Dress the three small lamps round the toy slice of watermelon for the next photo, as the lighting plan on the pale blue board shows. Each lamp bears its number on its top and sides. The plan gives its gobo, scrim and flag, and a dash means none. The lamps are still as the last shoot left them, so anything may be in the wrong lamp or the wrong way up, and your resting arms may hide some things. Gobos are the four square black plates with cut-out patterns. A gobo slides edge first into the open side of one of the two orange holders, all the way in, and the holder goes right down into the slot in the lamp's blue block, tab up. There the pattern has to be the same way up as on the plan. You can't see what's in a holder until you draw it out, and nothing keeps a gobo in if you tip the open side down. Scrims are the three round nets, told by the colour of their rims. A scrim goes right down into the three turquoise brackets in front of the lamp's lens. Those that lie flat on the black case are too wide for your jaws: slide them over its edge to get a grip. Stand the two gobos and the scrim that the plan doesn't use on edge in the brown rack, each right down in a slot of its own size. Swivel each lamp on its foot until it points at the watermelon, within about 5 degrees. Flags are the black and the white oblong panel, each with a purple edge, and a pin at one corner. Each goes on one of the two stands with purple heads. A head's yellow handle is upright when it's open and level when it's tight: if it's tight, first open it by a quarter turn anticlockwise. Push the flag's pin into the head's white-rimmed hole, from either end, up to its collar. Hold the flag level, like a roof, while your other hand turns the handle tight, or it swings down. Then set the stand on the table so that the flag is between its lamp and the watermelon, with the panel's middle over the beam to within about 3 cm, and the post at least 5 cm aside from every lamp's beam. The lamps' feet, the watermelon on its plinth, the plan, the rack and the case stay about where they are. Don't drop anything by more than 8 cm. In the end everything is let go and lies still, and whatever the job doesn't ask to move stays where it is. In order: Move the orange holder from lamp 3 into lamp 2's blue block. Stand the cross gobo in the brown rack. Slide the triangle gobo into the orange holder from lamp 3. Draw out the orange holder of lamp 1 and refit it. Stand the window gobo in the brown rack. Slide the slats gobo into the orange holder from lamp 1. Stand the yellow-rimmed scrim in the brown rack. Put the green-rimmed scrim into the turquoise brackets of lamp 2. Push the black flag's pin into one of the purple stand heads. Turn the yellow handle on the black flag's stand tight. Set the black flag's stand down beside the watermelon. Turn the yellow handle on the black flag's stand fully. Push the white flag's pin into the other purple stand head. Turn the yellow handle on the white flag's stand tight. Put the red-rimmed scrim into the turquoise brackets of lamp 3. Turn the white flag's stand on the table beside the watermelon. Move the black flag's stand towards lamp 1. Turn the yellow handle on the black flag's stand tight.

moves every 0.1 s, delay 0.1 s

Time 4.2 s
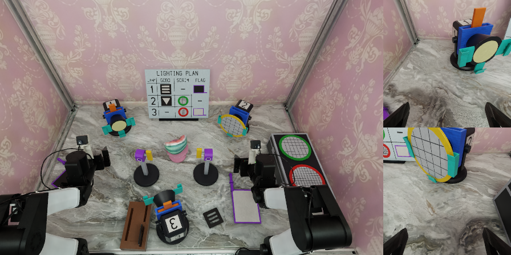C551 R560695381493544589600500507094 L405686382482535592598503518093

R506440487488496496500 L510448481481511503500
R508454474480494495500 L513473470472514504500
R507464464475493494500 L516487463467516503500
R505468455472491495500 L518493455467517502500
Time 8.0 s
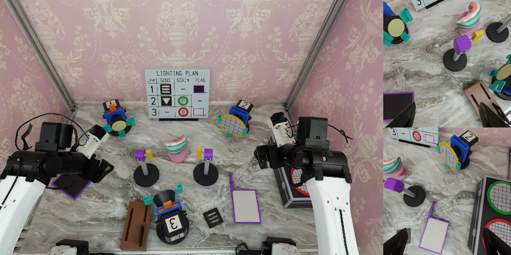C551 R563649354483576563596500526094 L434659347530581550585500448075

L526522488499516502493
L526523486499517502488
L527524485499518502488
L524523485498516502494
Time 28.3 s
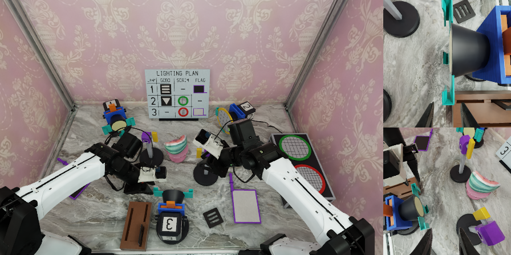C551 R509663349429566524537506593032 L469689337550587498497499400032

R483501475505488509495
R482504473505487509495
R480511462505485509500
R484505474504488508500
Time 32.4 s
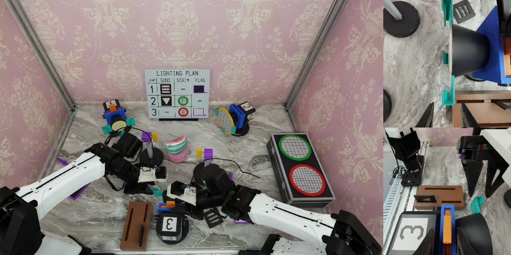C551 R486680320414551501503502600028 L469689337550587498497499400032

R493500503
R496498503
R498496503
R498496502
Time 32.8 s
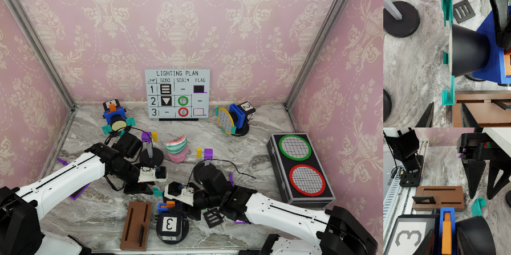C551 R484681320414551502503502600028 L469689337550587498497499400032

R499497502
R499497501
R499497501
R499497501
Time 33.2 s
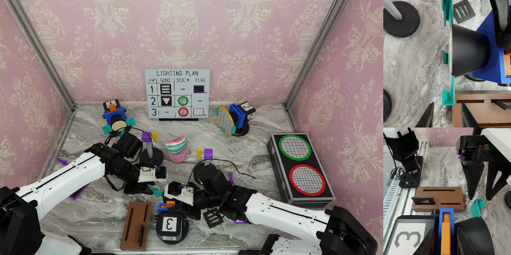C551 R484681321414551502503502600028 L469689337550587498497499400032

R499498501
R499498500
R499498500
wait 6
R500498501500501501485
R500498501500501501485
R500499500500500500492
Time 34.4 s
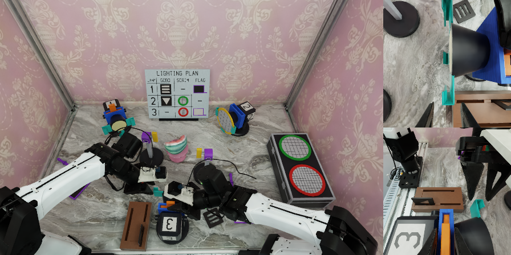C551 R484680321414550503504501600017 L469689337550587498497499400032

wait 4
R500499500
hold
hold
hold
R500499500500500500495
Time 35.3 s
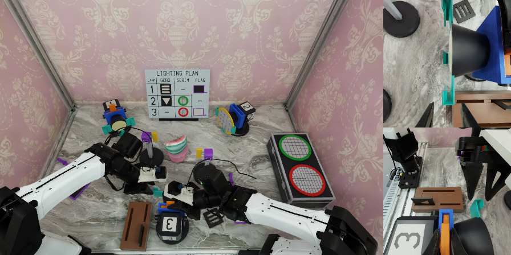C551 R484680321414551503504502600014 L469689337550587498497499400032

R500499500500500501495
hold
hold
hold
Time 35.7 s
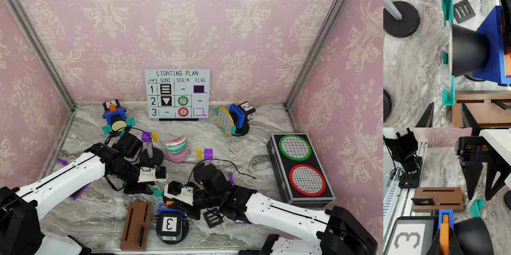C551 R484680321414551503504502600008 L469689337550587498497499400032

hold
hold
hold
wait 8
R500501499499500499492
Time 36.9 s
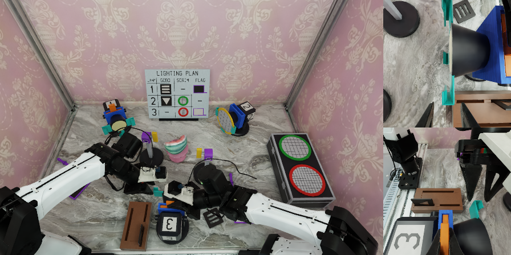C551 R484680321413550503504501600008 L469689337550587498497499400032

R500501499499500499492
R500501499499500499493
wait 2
R500497500
R500492500
R500489500
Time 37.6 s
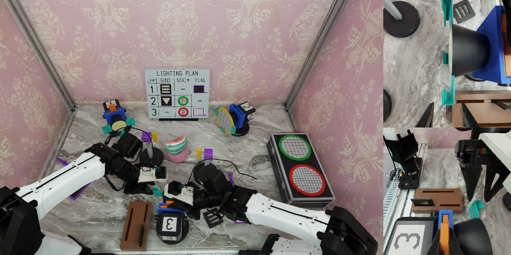C551 R484680321413550503504501600008 L469689337550587498497499400032

R500485500
R500487499
R500491499
R500495500
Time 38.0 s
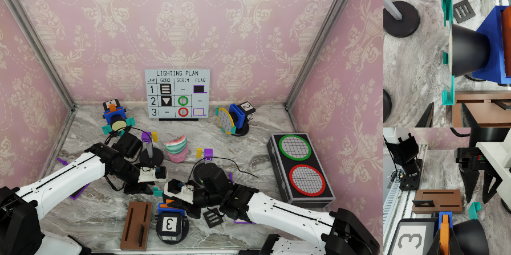C551 R484677321414550503504501600008 L469689337550587498497499400032

R499496499
R499496499
R499495500
R499496500
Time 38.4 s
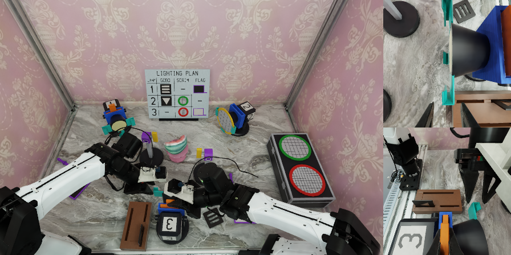C551 R484677321414550503505501600008 L469689337550587498497499400032

R499497499
hold
hold
hold
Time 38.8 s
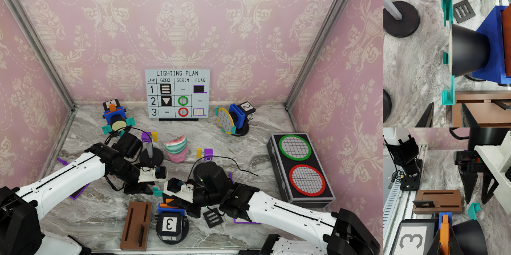C551 R484676321414551503505502600008 L469689337550587498497499400032

R500491499
R500483499
R500474499
R501470499
R501469499
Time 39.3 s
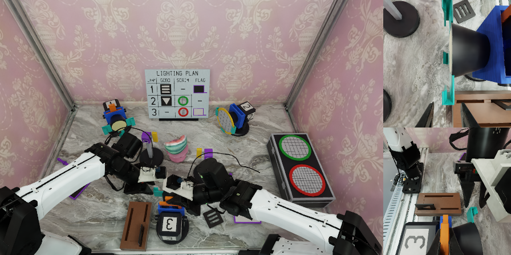C551 R484671321414550503504502600008 L469689337550587498497499400032

R501469499
R501472499
R501476499
R501486499
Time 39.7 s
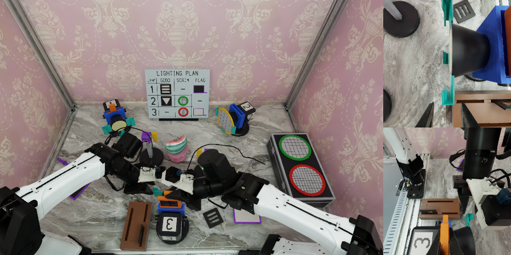C551 R484660321413550502504502600008 L469689337550587498497499400032

R501497501
R501503502
R501503503
R500502503
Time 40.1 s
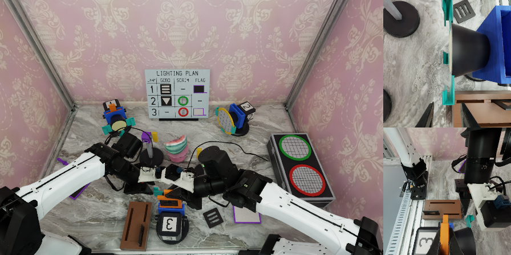C551 R484657320414550501503504600008 L469689337550587498497499400032

R499501504
R499501504
R499501504
R499501504
R499501503
R499500503
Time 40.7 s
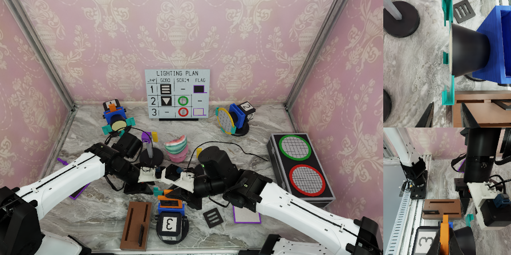C551 R484658320414551502504503600008 L469689337550587498497499400032

R499501502
hold
hold
R500502500
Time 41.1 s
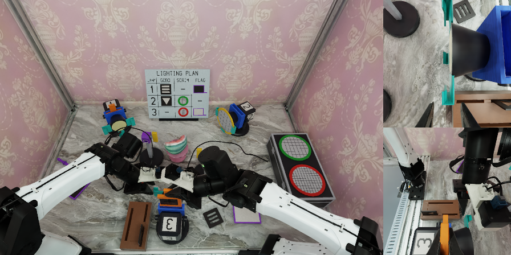C551 R484657321414550503504502600008 L469689337550587498497499400032

R500503500
R501503500
R501498503500500502493 L497491500
R502492507499501505493 L494482500
R503490509499501509493 L490468500500499498500
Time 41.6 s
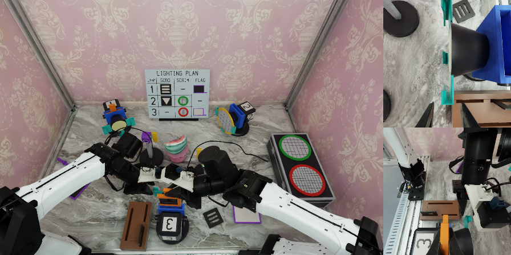C551 R484657321413549503504502600008 L469689337549587497498498400032

R505489509499501512493 L487456501501499496500
R505490507498500513493 L487455498501500495500
R505488505499499516493 L487454493499500492500
R505487505500499518493 L486455490496500490500
